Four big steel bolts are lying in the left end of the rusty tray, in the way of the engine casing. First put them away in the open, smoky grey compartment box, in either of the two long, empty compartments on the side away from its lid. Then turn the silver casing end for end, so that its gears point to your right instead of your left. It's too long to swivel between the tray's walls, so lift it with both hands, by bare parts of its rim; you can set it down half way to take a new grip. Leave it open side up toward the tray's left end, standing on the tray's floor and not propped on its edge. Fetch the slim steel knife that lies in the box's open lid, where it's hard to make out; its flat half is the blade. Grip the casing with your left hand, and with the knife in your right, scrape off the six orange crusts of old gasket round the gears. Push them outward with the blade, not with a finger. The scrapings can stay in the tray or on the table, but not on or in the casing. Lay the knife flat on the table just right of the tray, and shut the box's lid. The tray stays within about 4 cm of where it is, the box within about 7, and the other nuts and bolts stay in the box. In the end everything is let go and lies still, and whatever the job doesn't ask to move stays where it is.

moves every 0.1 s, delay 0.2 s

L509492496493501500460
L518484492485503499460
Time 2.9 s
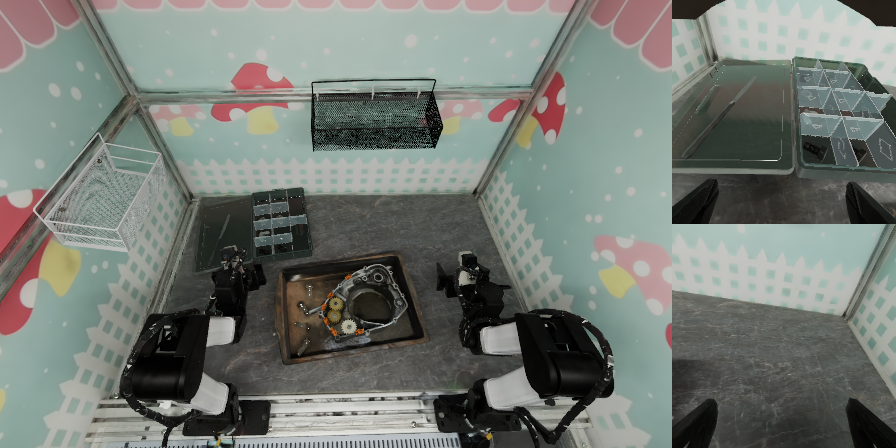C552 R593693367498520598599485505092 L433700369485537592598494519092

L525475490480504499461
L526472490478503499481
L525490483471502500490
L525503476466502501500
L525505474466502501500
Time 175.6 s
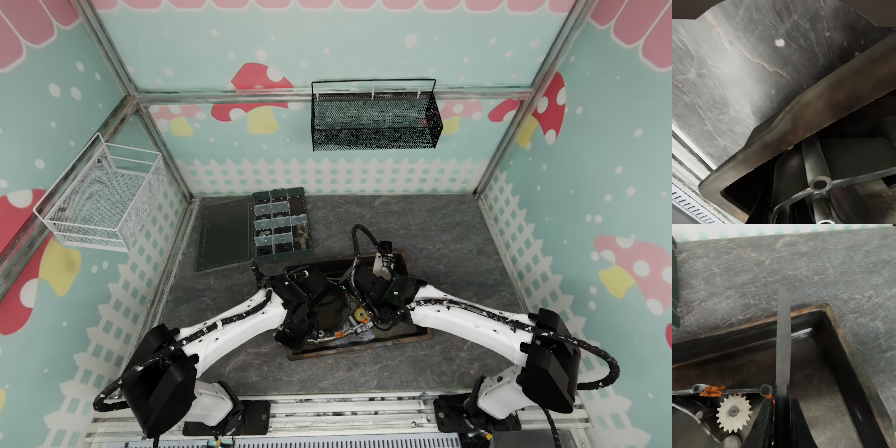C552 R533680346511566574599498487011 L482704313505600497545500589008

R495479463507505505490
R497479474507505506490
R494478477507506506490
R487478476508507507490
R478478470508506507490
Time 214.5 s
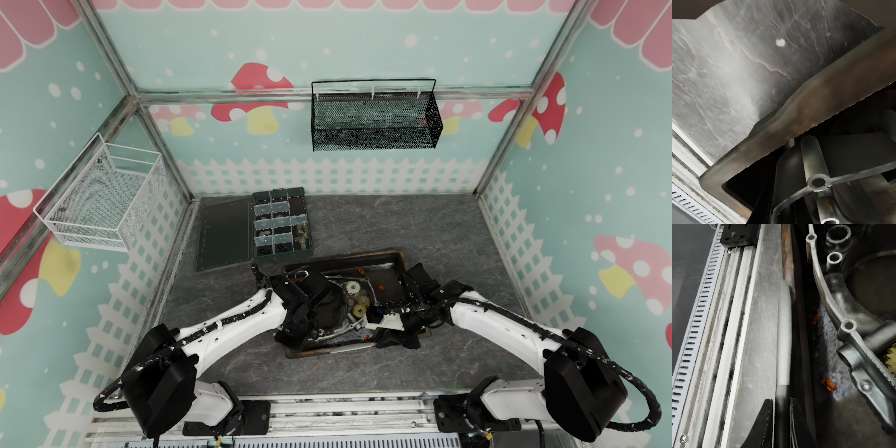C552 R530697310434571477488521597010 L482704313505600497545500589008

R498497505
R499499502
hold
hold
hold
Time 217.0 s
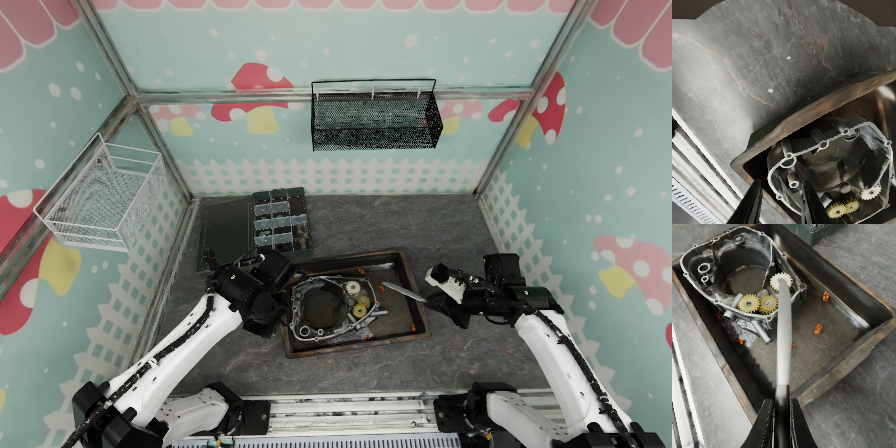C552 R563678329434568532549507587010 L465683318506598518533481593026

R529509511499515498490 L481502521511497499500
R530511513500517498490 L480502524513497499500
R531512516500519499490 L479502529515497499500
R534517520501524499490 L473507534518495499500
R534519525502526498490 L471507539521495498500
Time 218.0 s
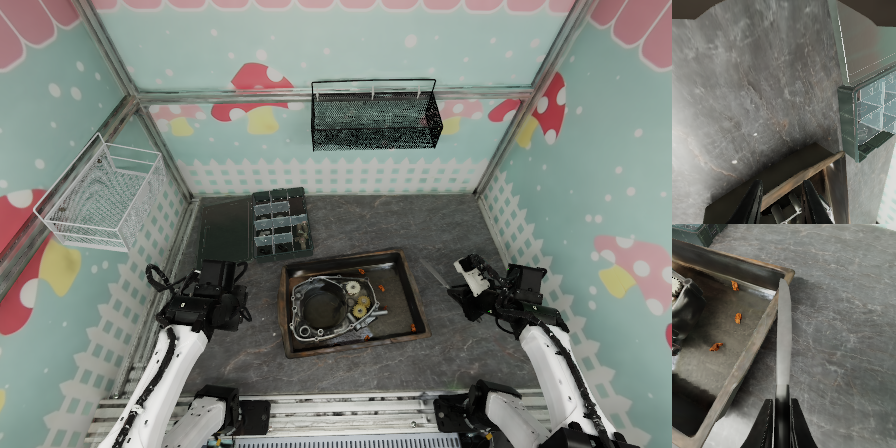C552 R581687341458567561585506552010 L440687331499588547513453587026

R515521528508520497490 L490495539521501498500
R512524524508515497490 L490495538521500498500
R505534518506511497490 L487500536520499498500
R503538514505508497490 L487502536519498499500
R503531514508506497490 L489500536519499499500
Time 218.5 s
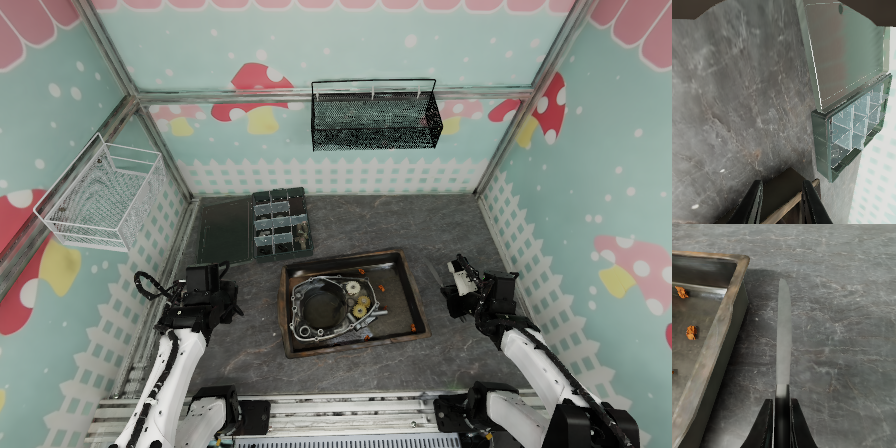C552 R582701348472567569594505533010 L432691340496579561507439579026

R503524514509505497490 L491499534519499499500
R502517513509504497490 L492496531518500499500
R503505513510503497490 L496492526516501500500
R504501512509503497490 L497493525515500500500
R505501509508503497490 L498496523515500500500
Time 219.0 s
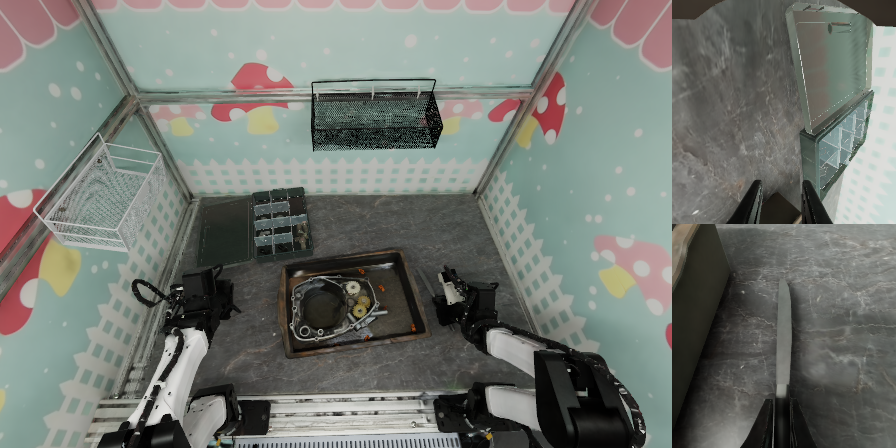C552 R581716348474569568595506530010 L427696346493572569502431572026

R505505506505503497490 L498501522513499499500
R504507503504503497490 L498500520513499499500
R504506502503503497490 L497495521513499499500
R504505502503503497490 L497494520514499500500
R505506502503503497490 L497494519513499500500
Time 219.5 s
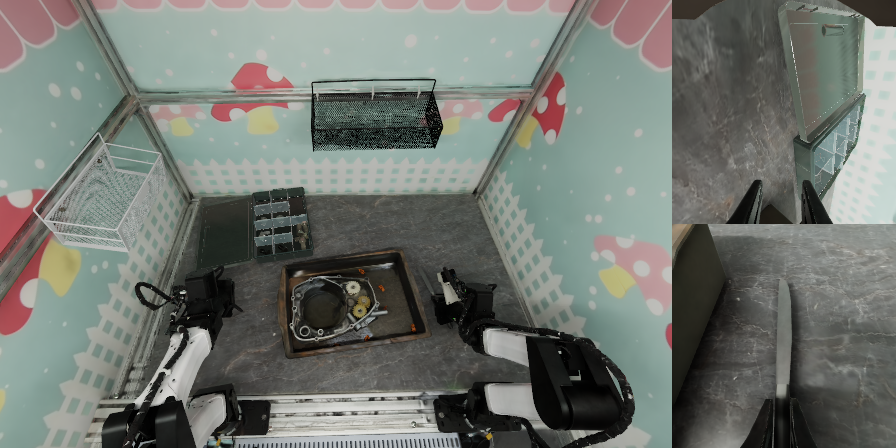C552 R581717350475565571595504530010 L426699350493567574501426567026

R504507501503502497490 L497496518513499500500
R504506500503502497490 L497493516511499500500
R504503501503502497490 L497491514510499500500
R504500502503502497490 L498489512509500500500
R504501501502502497490 L498490510509500500500
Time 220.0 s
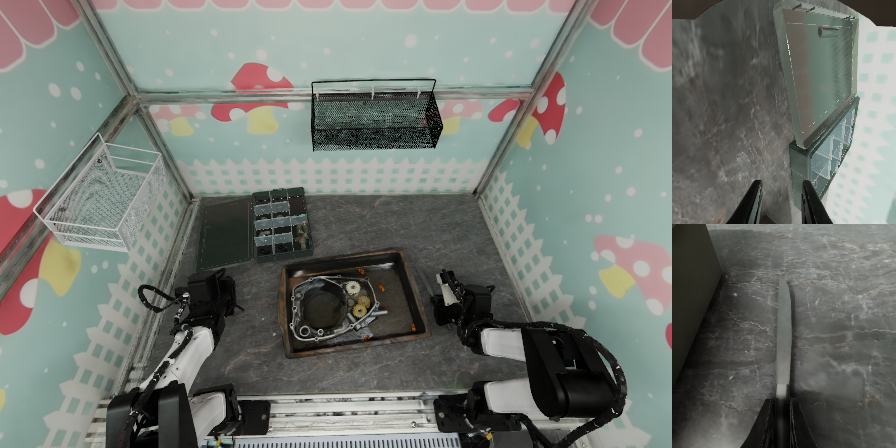C552 R581719350475565572596504529010 L426701353492563577500423563026

R504502500502502497490 L498491509508500500500
R504502500501502497490 L499492509507500500500
R503502500 L500492509507500500500
R502503499 L500493508506501500500
R501503498 L500493506505501500500
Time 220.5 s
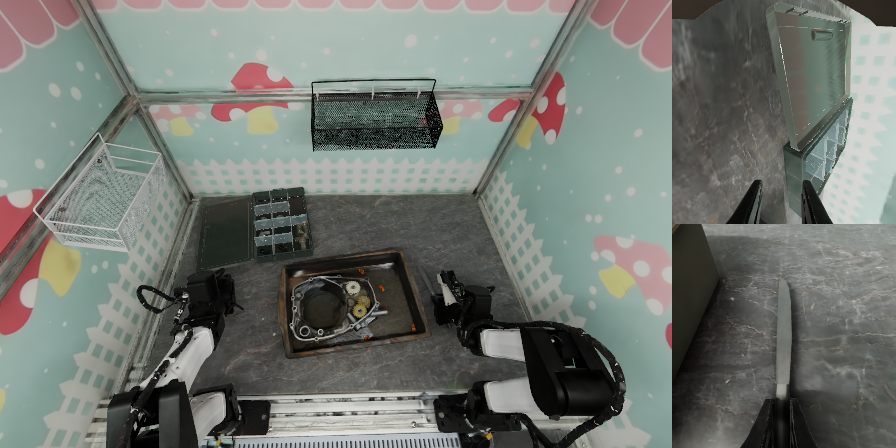C552 R581719351477564574596502528010 L425700354491561579499421561026

R500503498 L500494504504501500500
R500503497 L501495503
R500503497 L501498501
R500503497
R500503497
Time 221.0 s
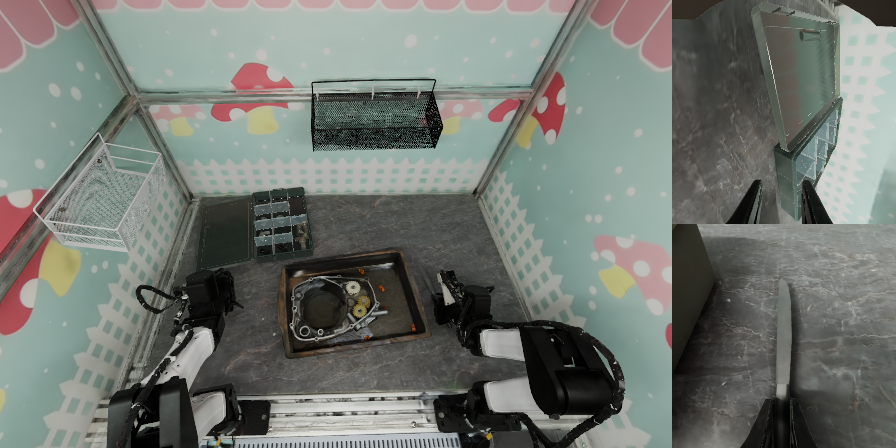C552 R582719351479563575596500527010 L425698356491556582500418557026

R500503497
R500502498499500501524 L498505503501499500526
R500501499499500501525 L497510507504498500526
R500500499499500501520 L495514511506497499514
R500498502 L494513513508496499500
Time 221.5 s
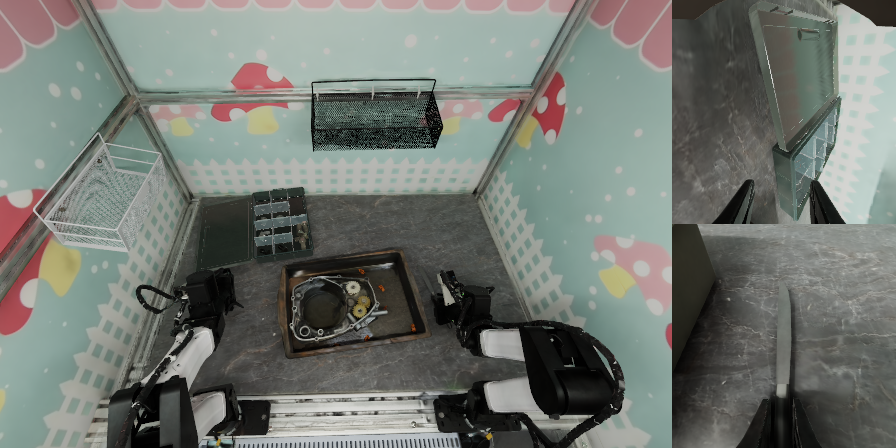C552 R582719351479564574596501527023 L425699356491556582500417556045

R500483502 L493505517511496499500
R501468502 L492499520513495500500
R501468503 L493494517512496500500
R507462504 L493493516512496501500
R513466499 L493494516511496501500
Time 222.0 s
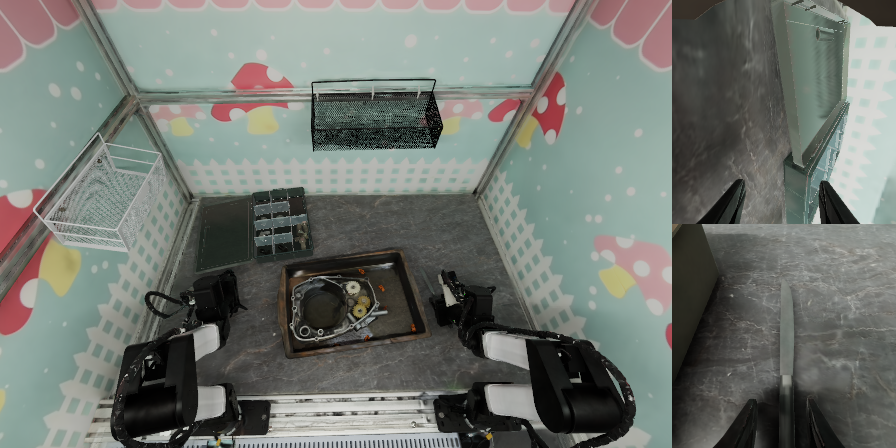C552 R582713351479563575596500527033 L424708360490552585496415552052

R513468497 L493497514509496500500
R515463498500497500500 L493498513509495500500
R516466495499496500500 L494496514509495500500
R519466494499496501500 L494498513509495500500
R510472496501495501500 L495496510507496500500
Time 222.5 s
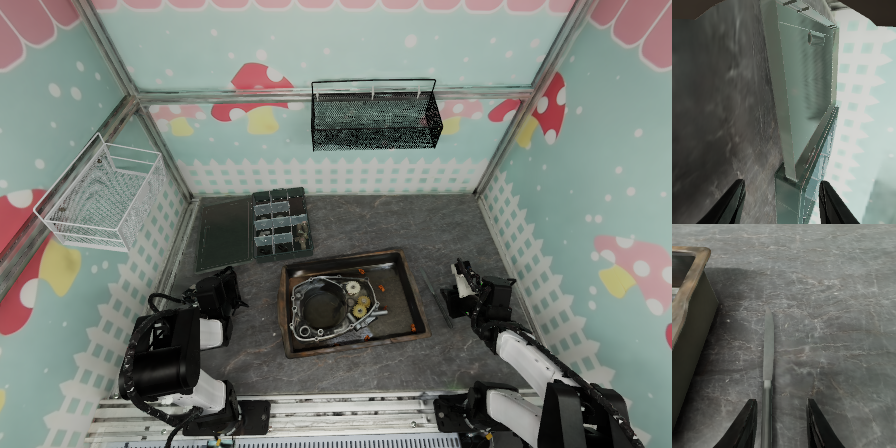C552 R588704350481564574597501524033 L422710364488546588495411546052

R505475497501494501500 L495493510507497501500
R504477497501494501500 L496492510507497501500
R506473500503495501500 L497496510506497501500
R507471502504495500500 L497497509505497500500
R503474502504495500500 L498495509505498500500
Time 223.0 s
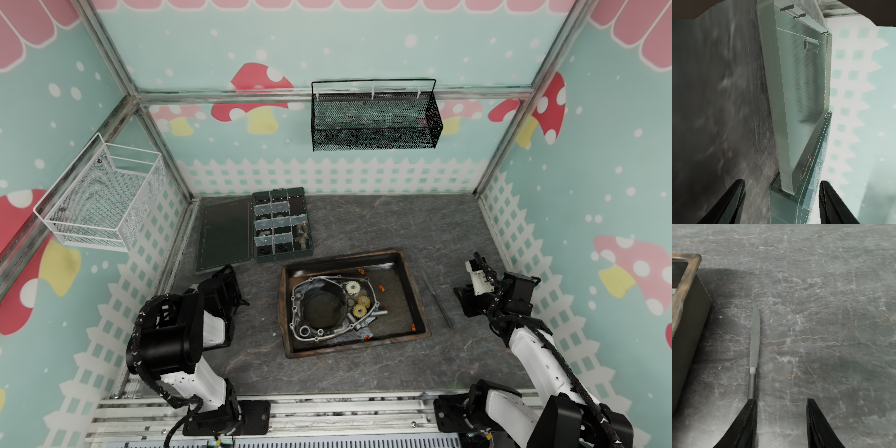C552 R595698348481567572597502524033 L421711366486541590494409541052

R502476502504495500500 L498493509505498500500
R502477502504496500500 L498494509505498501500
R502477502505496500500 L498495509504498501500
R503476503505496500500 L498495509504498501500
R502477503505497500500 L498494509504498501500
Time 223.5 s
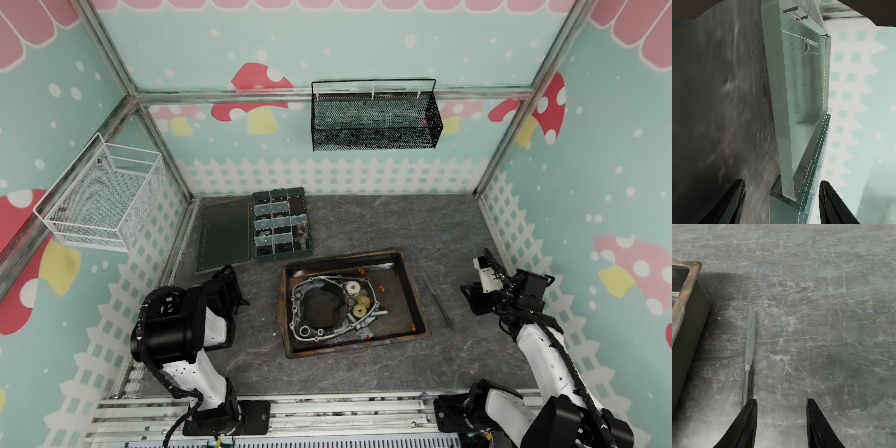C552 R598694347480567571597503525033 L420712367484539591493408539052

R500479504505497500500 L498493509504498501500
R498481504505497500500 L498493509503499500500
R498482504505497500500 L499493508503499500500
R499482505506497500500 L499494507
R499481506506497500500 L499496505
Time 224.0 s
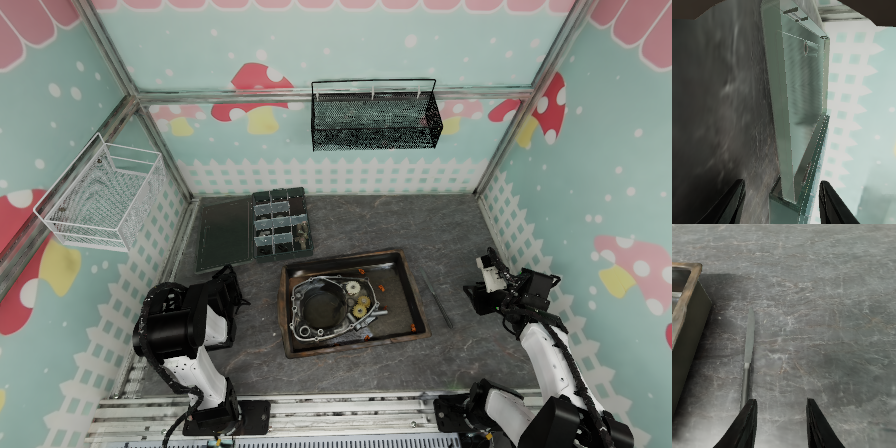C552 R599692347479567571597503525033 L420712367484538591493407537052

R499483505505497500500 L499498503
R498489504503498500500
R499497501
hold
hold
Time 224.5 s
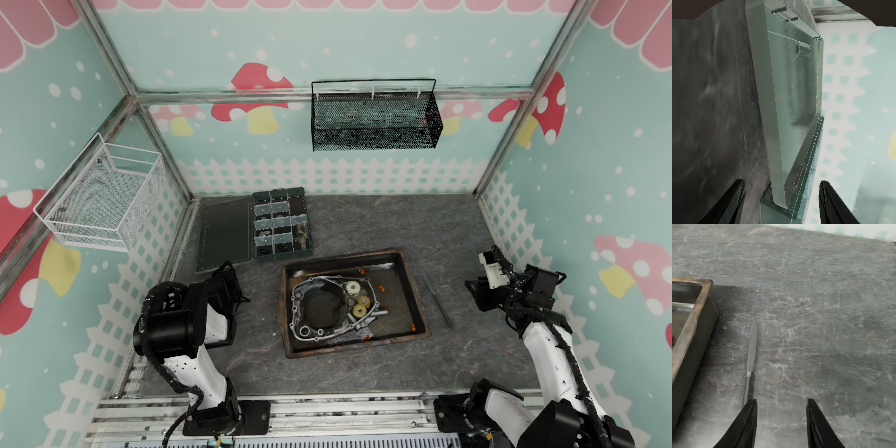C552 R599687348477564574596502528033 L420711369483536592493407535052

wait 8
L501507505501500501500
L501513510503500501500
L500513513
L499504515504500501500
L498502514
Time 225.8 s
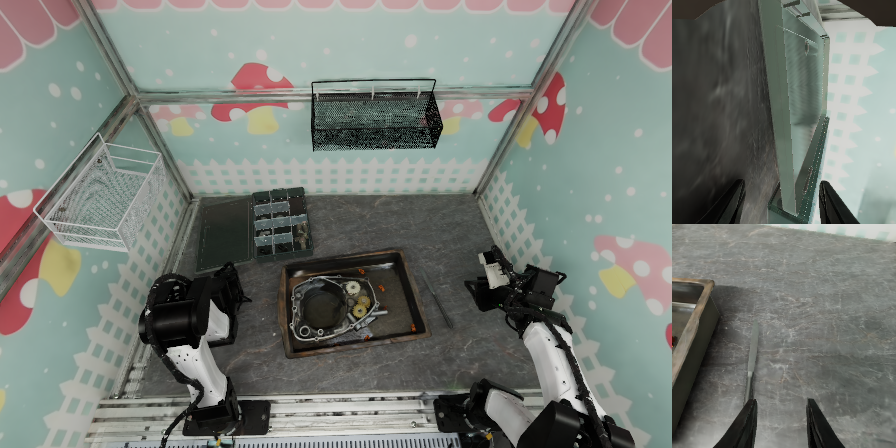C552 R599687348477564574596502528033 L420714372483535592493406534052

L498503512
L499503508
L499505505
L499506504497500500500
L498507505496499499500
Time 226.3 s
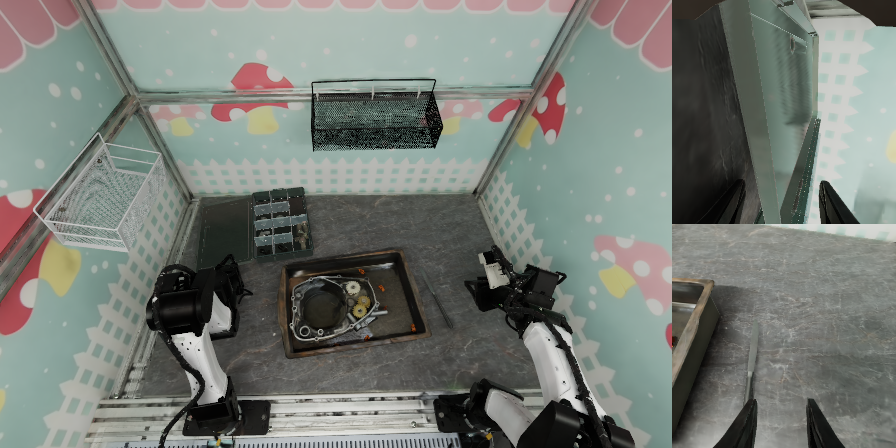C552 R599687348477564574596502528033 L419713377483531594494405530052

L498507506496499499500
L498507505496500499500
L499508503496500500500
L499509500496500500500
L500508499497500500500
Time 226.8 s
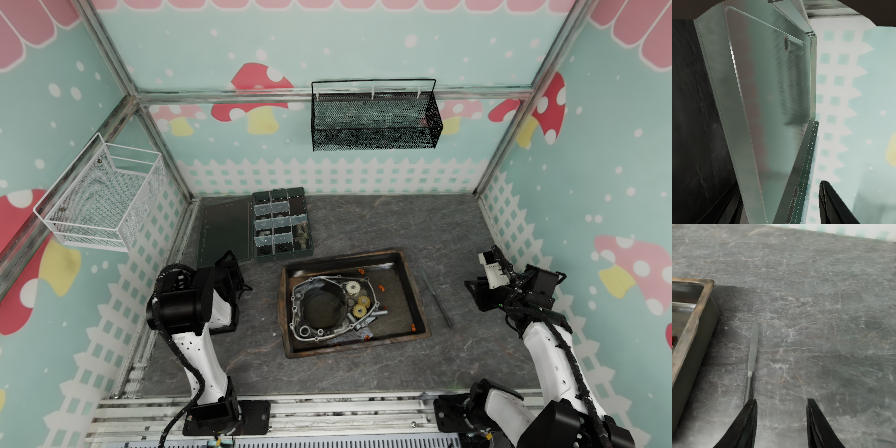C552 R599687348477564574596502528033 L418712380483531594494405530052

L500507498497500500500
L500507498497500500500
L500505498
L500505498
L500505498
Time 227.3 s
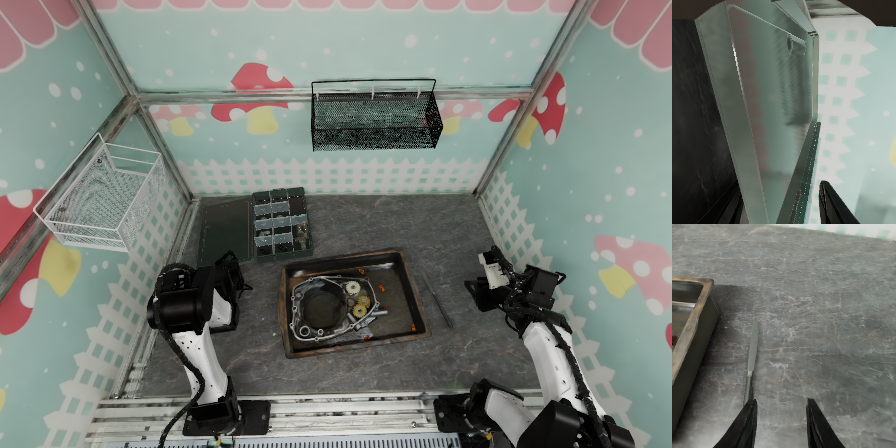C552 R599688348477564573596502528033 L418713381483532593494405531052

L500503499
hold
hold
hold
L498498500498500504460
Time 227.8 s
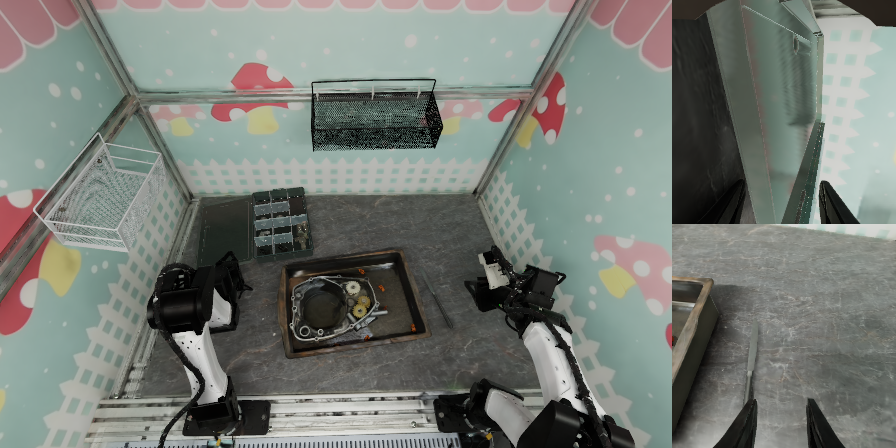C552 R599688348477564573596502528033 L418714380483533593493406533052

L497496500497501507460
L497489501497502515478
L497477503501503522494
L498474503501504528494
L500472504502505531494
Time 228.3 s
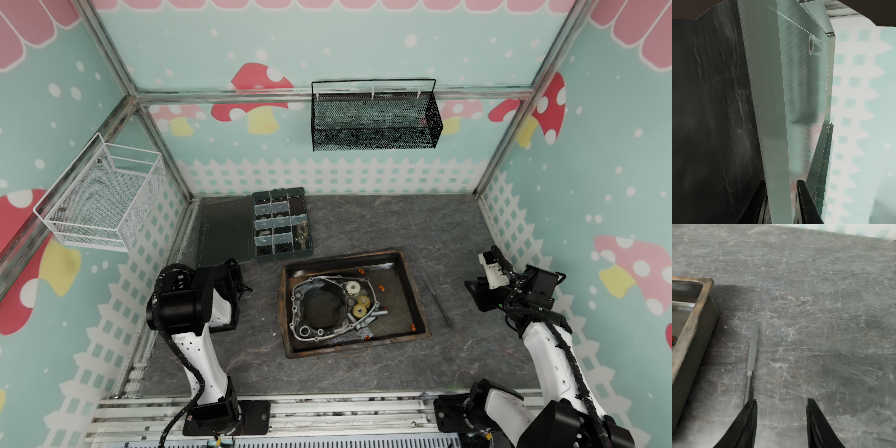C552 R599688348477564573596502528033 L418716380481537591498407538017

L502471503501507533504
L504471503501508533500
L507472503501509534500
L509473503500509533500
L512473503500510534500
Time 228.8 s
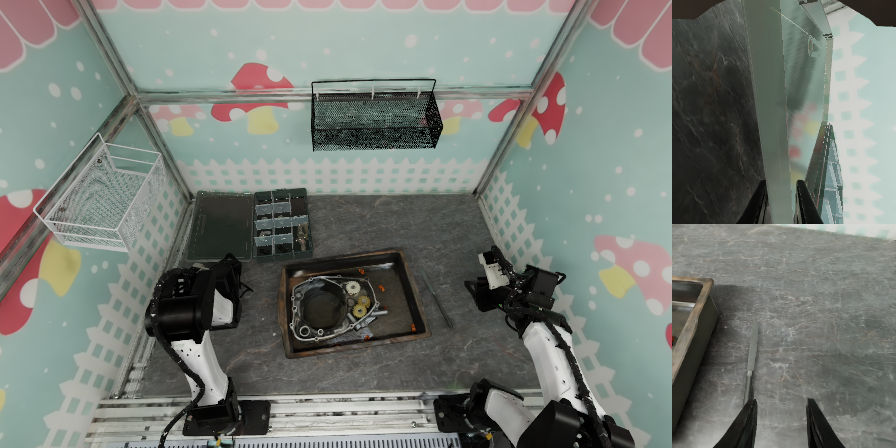C552 R599688348477564573596502528033 L417710380473533590527413540017

L514474503499510534500
L516476503498511534500
L518477503497512533500
L520479503496512533500
L522480503495512533500
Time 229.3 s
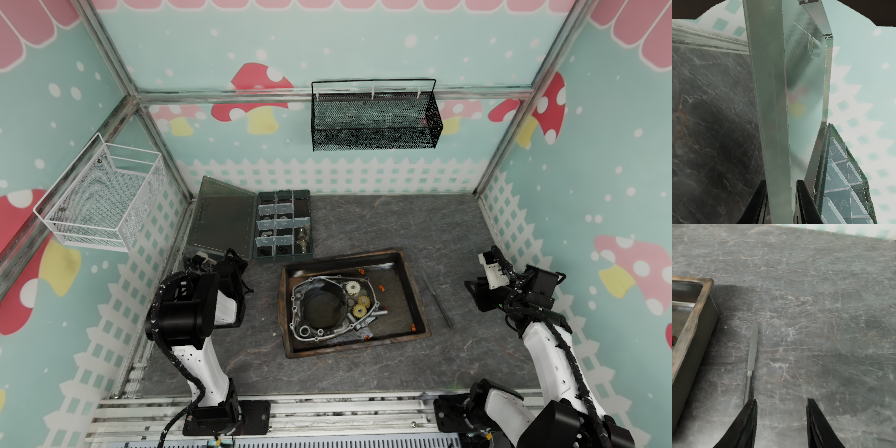C552 R599688348477564573596502528033 L418703381467526591560431541017

L523482503495513533500
L524484503494513533500
L525487504493513532500
L526488504492513532500
L527491503491513532500
